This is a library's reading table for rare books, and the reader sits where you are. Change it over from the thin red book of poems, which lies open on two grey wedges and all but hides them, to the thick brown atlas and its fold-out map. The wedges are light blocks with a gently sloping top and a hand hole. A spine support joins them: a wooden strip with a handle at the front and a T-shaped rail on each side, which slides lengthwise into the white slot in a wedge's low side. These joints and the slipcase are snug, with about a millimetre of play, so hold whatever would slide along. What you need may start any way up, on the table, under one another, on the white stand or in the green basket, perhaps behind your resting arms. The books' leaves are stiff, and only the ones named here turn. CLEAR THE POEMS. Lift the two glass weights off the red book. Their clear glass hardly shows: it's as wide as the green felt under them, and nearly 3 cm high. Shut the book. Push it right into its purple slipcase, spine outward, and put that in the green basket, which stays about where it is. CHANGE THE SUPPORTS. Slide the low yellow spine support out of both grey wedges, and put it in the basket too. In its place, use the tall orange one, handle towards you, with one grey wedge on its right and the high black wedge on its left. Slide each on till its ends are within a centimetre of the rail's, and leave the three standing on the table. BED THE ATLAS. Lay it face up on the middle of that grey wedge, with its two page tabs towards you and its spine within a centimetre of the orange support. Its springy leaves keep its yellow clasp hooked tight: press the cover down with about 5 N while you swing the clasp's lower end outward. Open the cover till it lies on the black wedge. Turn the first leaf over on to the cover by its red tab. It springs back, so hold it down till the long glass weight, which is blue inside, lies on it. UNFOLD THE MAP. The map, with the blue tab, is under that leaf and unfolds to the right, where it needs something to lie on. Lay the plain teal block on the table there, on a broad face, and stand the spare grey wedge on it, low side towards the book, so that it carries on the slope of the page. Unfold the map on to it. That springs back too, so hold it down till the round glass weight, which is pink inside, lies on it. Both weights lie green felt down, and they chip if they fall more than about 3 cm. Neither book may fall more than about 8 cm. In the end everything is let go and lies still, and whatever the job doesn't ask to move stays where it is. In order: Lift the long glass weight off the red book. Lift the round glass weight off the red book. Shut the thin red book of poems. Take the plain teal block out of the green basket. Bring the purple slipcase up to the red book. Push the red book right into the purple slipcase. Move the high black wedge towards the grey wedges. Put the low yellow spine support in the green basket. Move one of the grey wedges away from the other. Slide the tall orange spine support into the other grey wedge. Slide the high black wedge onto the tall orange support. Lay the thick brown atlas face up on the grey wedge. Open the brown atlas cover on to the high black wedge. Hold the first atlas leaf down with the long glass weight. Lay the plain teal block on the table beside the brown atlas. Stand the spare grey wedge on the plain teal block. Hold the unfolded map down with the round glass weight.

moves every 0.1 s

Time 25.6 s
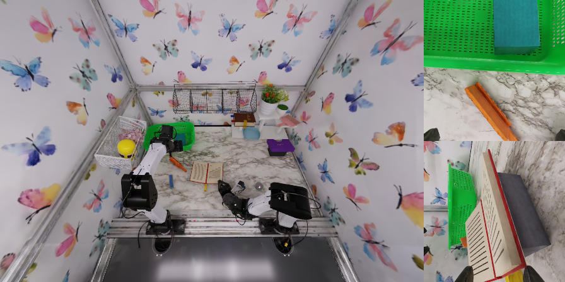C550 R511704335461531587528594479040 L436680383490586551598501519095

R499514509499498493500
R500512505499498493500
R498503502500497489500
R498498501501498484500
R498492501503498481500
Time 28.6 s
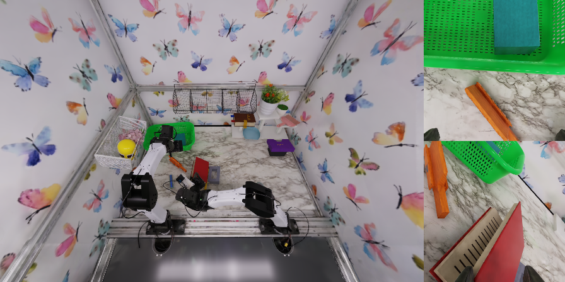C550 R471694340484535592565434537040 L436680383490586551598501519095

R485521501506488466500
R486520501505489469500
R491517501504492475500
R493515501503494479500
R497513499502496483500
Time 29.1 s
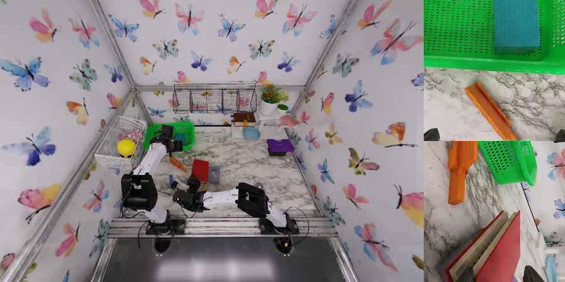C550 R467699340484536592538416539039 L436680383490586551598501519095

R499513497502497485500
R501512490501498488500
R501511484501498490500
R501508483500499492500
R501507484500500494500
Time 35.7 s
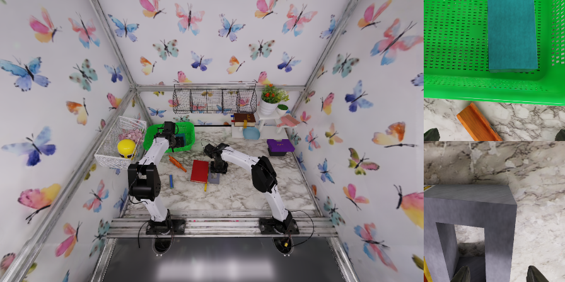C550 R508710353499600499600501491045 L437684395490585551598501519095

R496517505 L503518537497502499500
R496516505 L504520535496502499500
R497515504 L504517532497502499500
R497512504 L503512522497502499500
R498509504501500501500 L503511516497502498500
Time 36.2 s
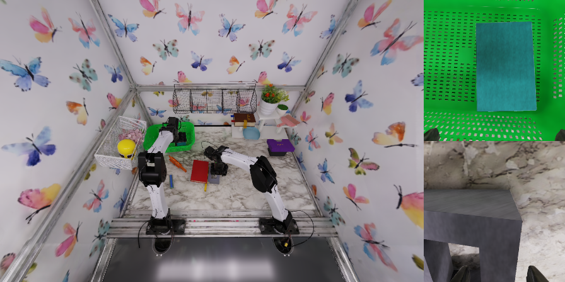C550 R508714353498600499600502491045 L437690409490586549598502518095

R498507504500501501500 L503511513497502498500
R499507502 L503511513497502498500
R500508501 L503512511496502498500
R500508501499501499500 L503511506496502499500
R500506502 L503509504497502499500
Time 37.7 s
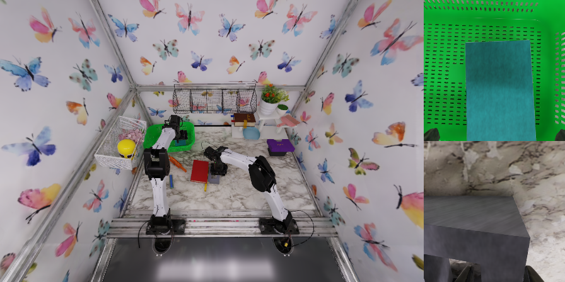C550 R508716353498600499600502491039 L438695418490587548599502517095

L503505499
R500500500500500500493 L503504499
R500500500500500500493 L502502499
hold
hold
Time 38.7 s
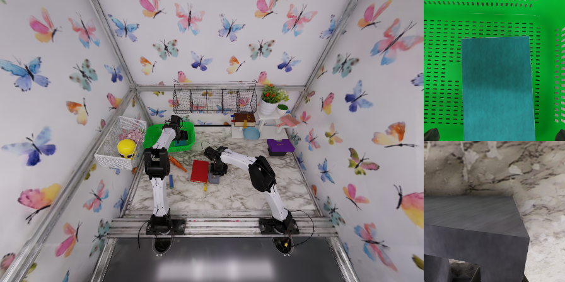C550 R508716353498600499600502491019 L438696418491588547599501516095

R500500500500500500481
R500500500500500500481
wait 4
R508501505500498501490 L499505508502498500500
R515502509501496501490 L498510517504495500500
R523502513501496501490 L498516520504495500500
R529502515501495500490 L497519520503495500500
R533502517500495498490 L496518516502496500500
R533502517500495498490 L496514515503497500500
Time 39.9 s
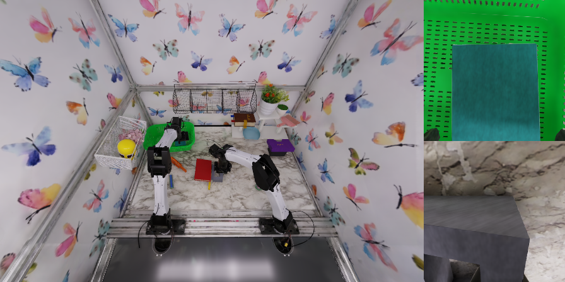C550 R514716357496600499600504495020 L438703422491588546598500519095

R533502515501495497490 L496511515503498501500
R531502512501495497490 L496510514503498501500
R527502510501496497490 L495509512503498501500
R524501509501496497490 L495508510502498501500
R522500508501497497490 L495506509
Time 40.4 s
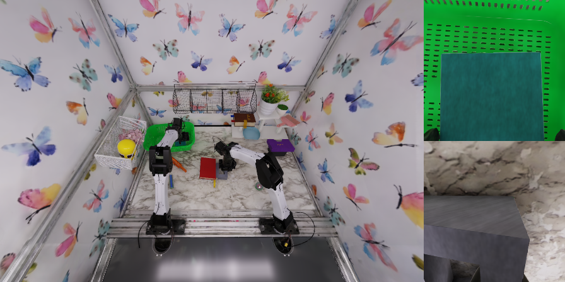C550 R521716361495600498600505499020 L438707425491588547598500519095

R521500507501497497490 L494506508
R519499506501498497490 L494506507
R516499504501499497490 L494507505
R514500503501499497490 L494508505500498501500
R512500502501499497490 L493510503
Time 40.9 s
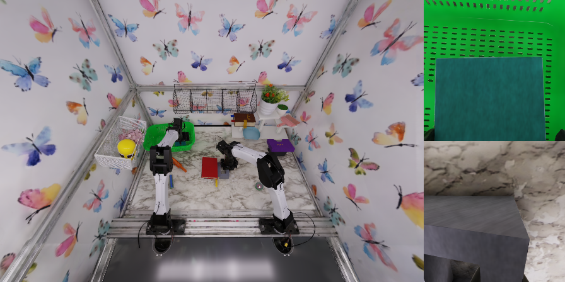C550 R523716362495600498600505500020 L438709426491588548598500519095

R512500502501499497490 L493510502
R512500502501499497490 L493508501
R512499502501499497527 L494505501
R510499502500500497527 L494505501
R507499501500500498523 L494506501
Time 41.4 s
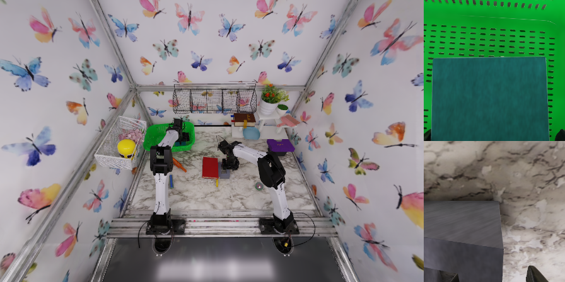C550 R527717363499600499600501500045 L438710426491588547598500519095

R498496499 L494505501
R495497497 L494506501
R495497497 L495506500
R496497498 L497504499
R496497498 L500502499
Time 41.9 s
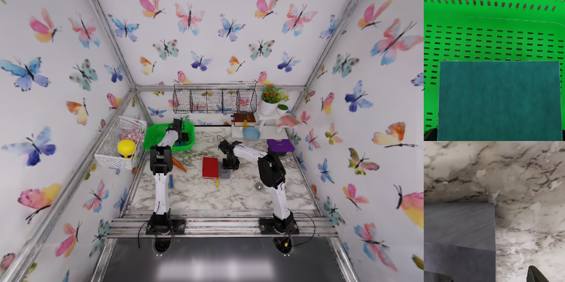C550 R528717364499600499600501500045 L436711427489588547598501520095

R497497498
R497497498
R497497499
R497497499
R497497500 L501500500499500500460
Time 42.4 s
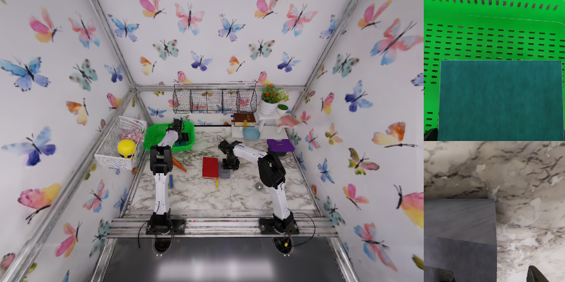C550 R528717363499600498600501500045 L436711427489588547598501521095

R497498501 L501500500499500500460
R497498502 L501500500499500500460
R498498502 L501500500499500500460
R498499502 L501500500499500500460
R499499502
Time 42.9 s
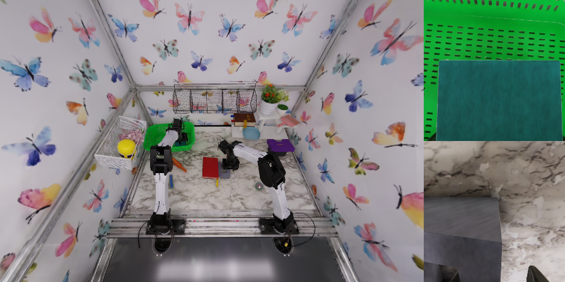C550 R527717363499600497600501500045 L436711427489588547598501521080

R499499502
R499499502
R499499502
R499499502
R499499502
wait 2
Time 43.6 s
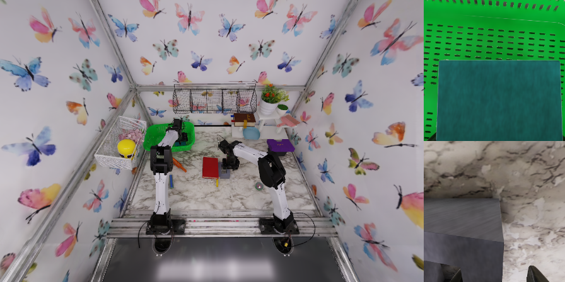C550 R527716363498600498600502500045 L436711427489588547598501521080

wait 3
R503487496498500498500 L497493499501501500490
R507473491496500497500 L494486500501502500490
R507462490496500497500 L488481501502505499490
R509459488496500496500 L481476502503508499490
R509460489496500496500 L473470504506509499490
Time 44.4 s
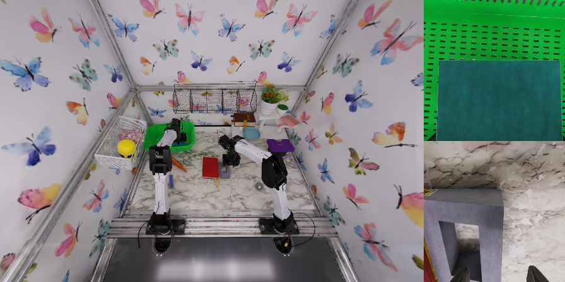C550 R526704364497600500600503500045 L433711426491589545598501518080

R508464490496500496500 L468463504507509500490
R506475500500498497500 L472458505509508500490
R504484509504496497500 L477453505511507501490
R506500528513490496500 L486444507514506501490
R509511545521484494500 L492435508516505502490
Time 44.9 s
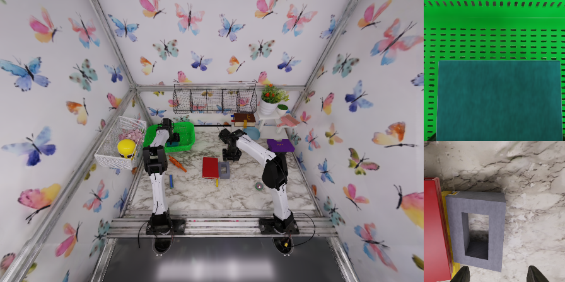C550 R525694368496600508600504505045 L422708425492589545599502514080

R516520557527479491500 L497428503516504501490
R522522563530477488500 L499426498515503501490
R529518565531477484500 L500428489513500501490
R530512566532477482500 L501430483510498501490
R533505561532478479500 L505438474508496501490
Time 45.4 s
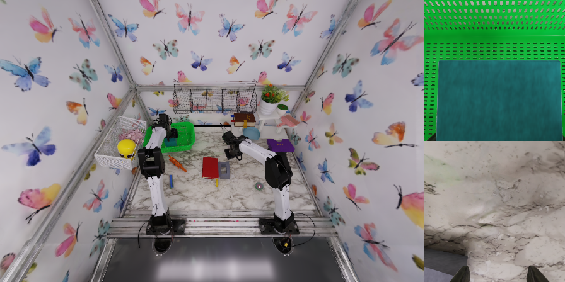C550 R534703385504593537594484530045 L422692422491586551599502514080

R536501557532479476500 L509444469506495501490
R541496551531482473500 L517451463506495500490
R545492548530485471500 L525454462508496499490
R549487541529489468500 L533463457508507497490
R552483535528491467500 L535469455509517497490
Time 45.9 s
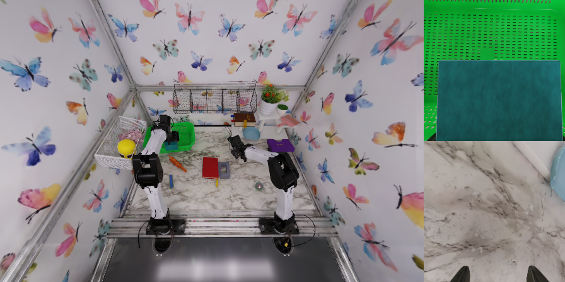C550 R549707397519574564575446540045 L429685404491588547599502515080

R556481524524495465500 L535477452510528497490
R558478517522498464500 L537482451511537497490
R555476509518501466500 L537486447509541497490
R552476503516503468500 L538488445508543497490
R552473495514506469500 L538489444508544497490
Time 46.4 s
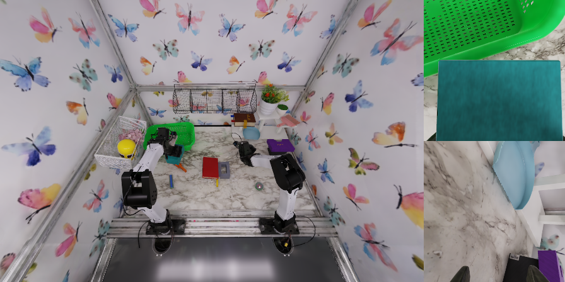C550 R567705399538552577547418532045 L439687381510589544598498481080

R555472489514509469500 L538493442508545497490
R559473478511513469500 L538495440507545496490
R561474471508515468500 L538498438506545496490
R554478468504515472507 L538498438506544496490
R547481469502513476507 L537500436505544496490
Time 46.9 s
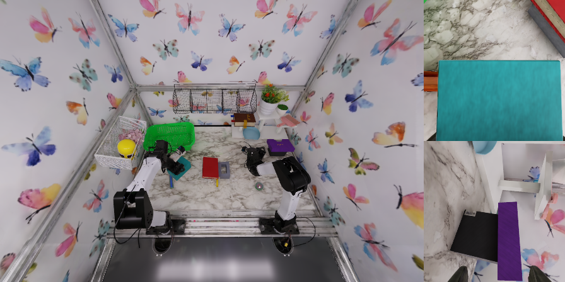C550 R588700390562527574513404524050 L451691354532590530575496434080

R534486477500510482507 L538501436505544495490
R526492482498508487500 L537502435504544495490
R517496489498506492500 L536503436504544495490
R512498492499504495500 L535504436504543494490
R510500493500503497500 L534504445506540494490
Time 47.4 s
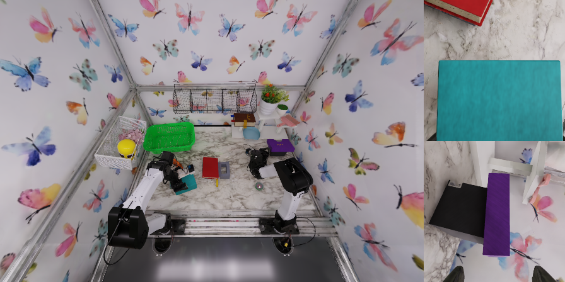C550 R594697386568520570502404526055 L461694332542590511537495407080

R509501493501503498500 L532503453507536494490
R509502494501503498500 L527506469508528493490
R508501494501503499500 L523511481509521492490
R507501495501503499500 L517520491508513492490
R504502497 L514525499508508492490
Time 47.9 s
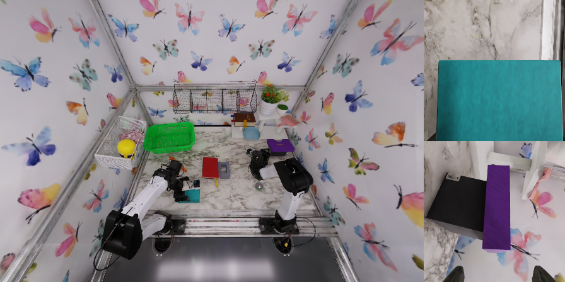C550 R596697384570519569501403525055 L468702318543590499504497400080

R502502499 L512522502507505492490
R501502500 L511518502506503492490
R500504500 L510511500504503492490
R500504500 L509506497502503493490
R500504500 L509500498501503493490
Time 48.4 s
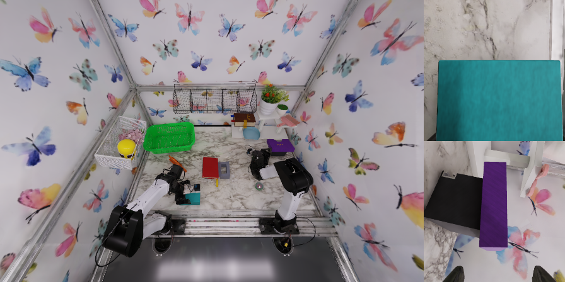C550 R596696384571518569501403524055 L468710317544590499503498400080

R500504500 L509497498501503493490
R500504500 L509496498502503493516
R500504500 L510495498502502493516
R500504500 L509495498502502493515
R499502500 L509495498502502493500
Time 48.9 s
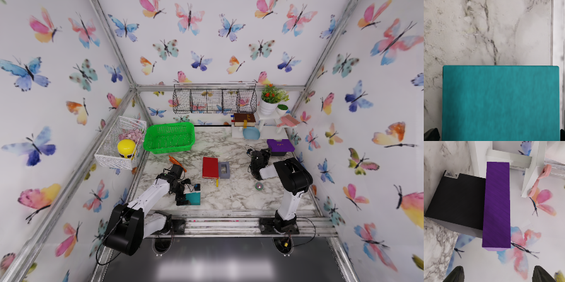C550 R597697384571518569501403525055 L469710318545589499502498400095

L507496497502502494500
L505497497502502496500
L503499498
hold
hold
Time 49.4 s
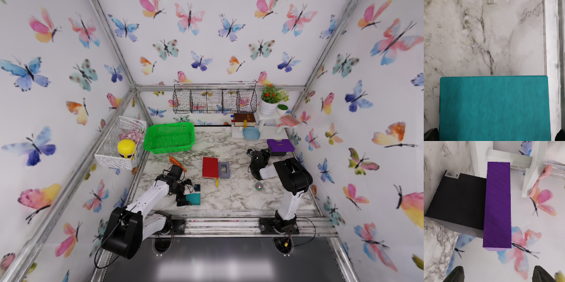C550 R597697384571518568501403525055 L470709317549587500500499400095

hold
hold
R506498509502500501500 L492490492496500501500
R512496518505500501500 L484479485492501501500
R515498522505500501500 L481469487493501501500
R514496523505499501500 L480464491496501500500
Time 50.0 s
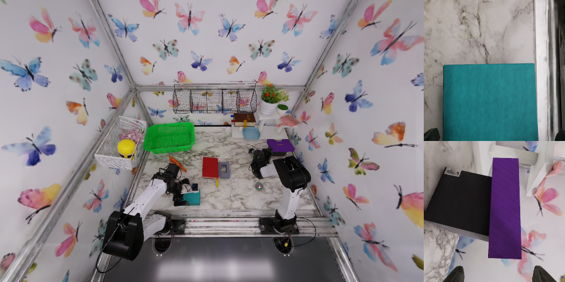C550 R601700387572518567501403526055 L467704316549587498500497400095

R506492518505498501500 L487474491497502500500
R504491516505498501500 L488478491497502500500
R503492515504498501500 L489481493497502500500
R505494514504498501500 L489479498
R504494512503498501500 L492483498
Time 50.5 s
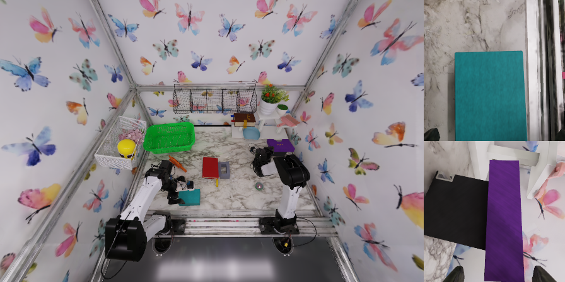C550 R604700390572518567501403525055 L462696315549587497499498400095

R503494511503498500500 L494487499499500500500
R502493511503498500500 L494490501500499500500
R502494511503499500500 L494491504501499500500
R503494511503499500500 L494490506502499500500
R502493510504499501500 L496492505
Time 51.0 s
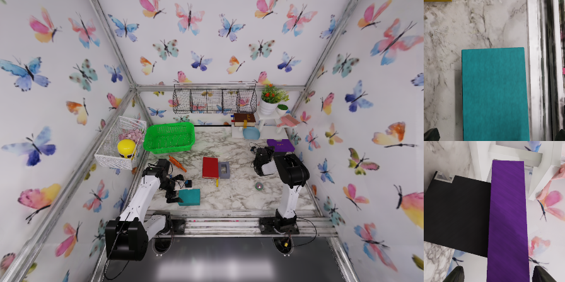C550 R606701392572518567501403526055 L461694316549587499499500400095

R503494509503499501500 L497494503
R504496508 L498495501
R503496508502499500500 L498496500
R501495507 L498496500
R499493507503499500500 L498496501
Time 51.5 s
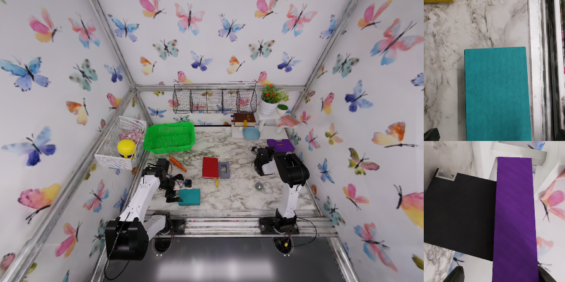C550 R607702392573519566501404527055 L460693317549587500498501400095

R499492507504499501494 L498496501
R499492507504499501494 L499498500
R499492507503499501500
R499493506503499500500
R500496504
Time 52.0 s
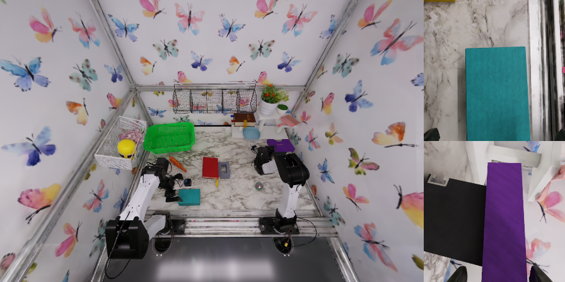C550 R607700394572518567501403524050 L460692317549587499499499400095

R500498502
R500499501500500500492
R500500500500500500492
hold
hold
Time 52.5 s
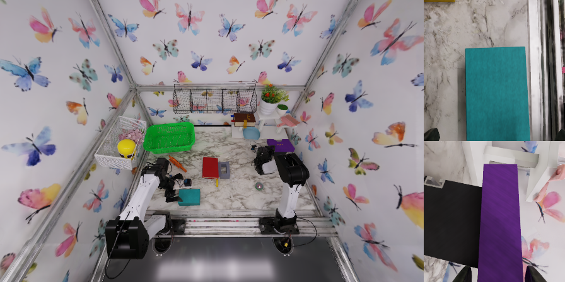C550 R607700394572517567501403524042 L460692317549587499499499400095

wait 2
R500500500500500500460
R500500499500500500460
R500501499499500500471
R500501499499500500471
R500501499499500500471
hold
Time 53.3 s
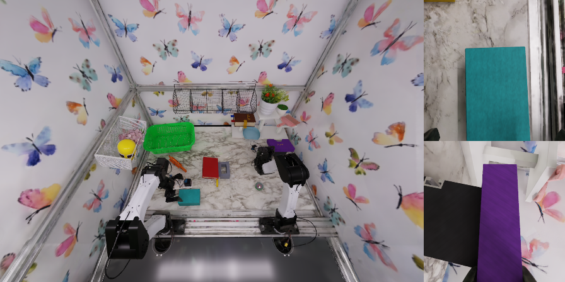C550 R607700394572517567501403523030 L460692317549587499499499400095

hold
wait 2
R500493498496500500490 L509491522512495502500
R501486497491500499490 L518481544524490505500
R501468497491500499490 L531469555534486507491
R500451498492500499490 L537460561538482507491
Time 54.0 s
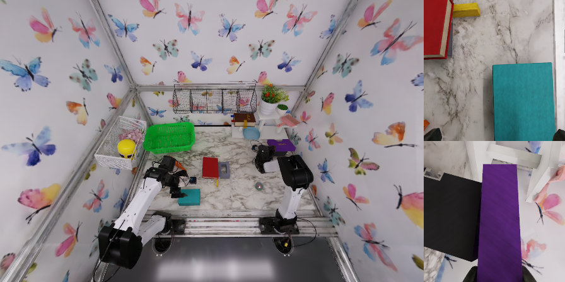C550 R607697393572521566500405530030 L466689323547588513500515401091

R500434500497500500490 L541455561538478505488
R500425501 L542452563538474503493
R499431500501500501490 L543449562539474502490
R499439500501500501490 L544448562539474500494
R495458499502497504490 L545446560540475499490
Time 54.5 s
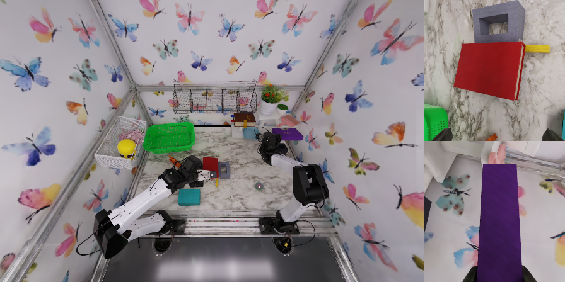C550 R607668395572520567501404528030 L488676338535576554507556417073

R492469499504495507490 L545444558540476498493
R486484497508492514490 L545444554540478498491
R481492498512489520490 L544444551539480498494
R475498496515487527490 L539450543534483498493
R469505493515486533490 L534456536530486498500
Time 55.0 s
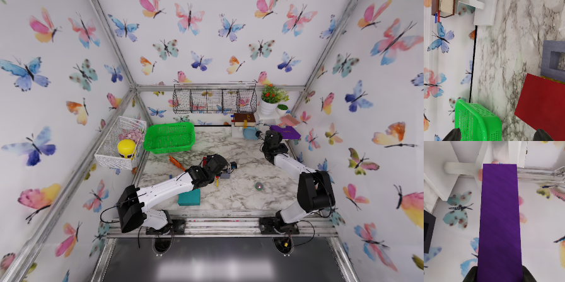C550 R603665394560526575516404521030 L508666354522552582512582445060

R466509490514486537490 L523469525522490500500
R463509490513486540490 L516481517516493502500
R463509489511487541490 L508485511511495501500
R463508488510487542490 L505485508509496499500
R463508488507488543490 L503483506508496497500
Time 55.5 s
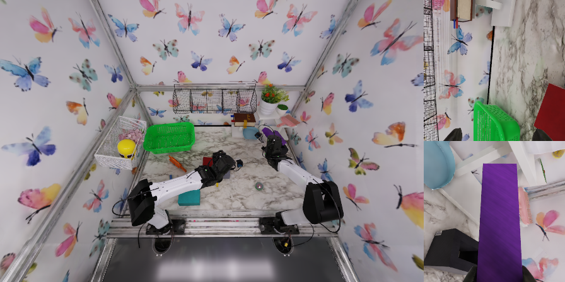C550 R592670389534538586555418515030 L513664358517544588509588454059

R463507487505489544490 L503482505507496496500
R465505488503491544490 L503484504507496496500
R466506487501492544490 L503484504506496496500
R467505487499493544490 L502488503505497497500
R469503487497493544490 L501492503503497498500
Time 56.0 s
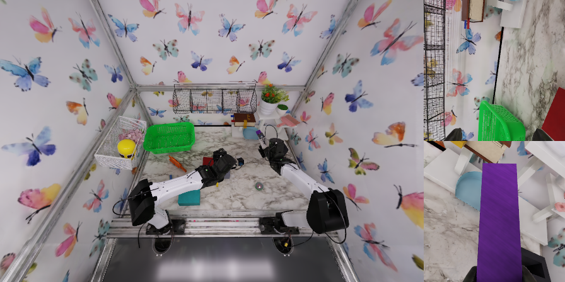C550 R580673385504546589586454520030 L514661359516539591512590459059

R469499489495494544490 L500497501
R469496489494494544490
R468495490492495543490
R469493490490495543490
R469491491489495542490
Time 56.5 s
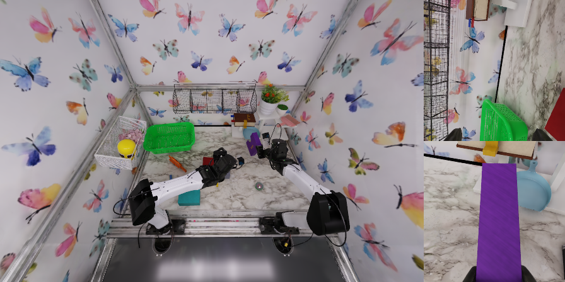C550 R571675381479551584597498526030 L514660359515538591513591460059

R470488493488496541490
R469485496486496540490
R469485497484496539490
R470487498481496538490
R471489497479496537490
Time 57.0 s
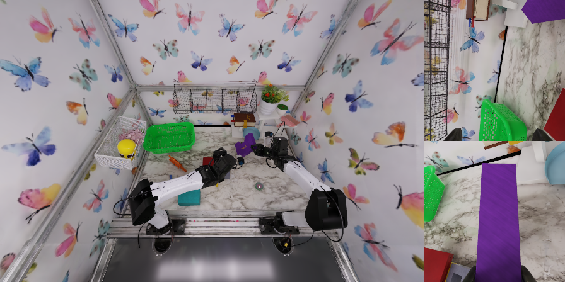C550 R562672380451550572584550522030 L514660359515538591514591460059

R471488497478496536490
R471487497477495536490
R471485497476495535490
R472483498474495534490
R472481498473495532490
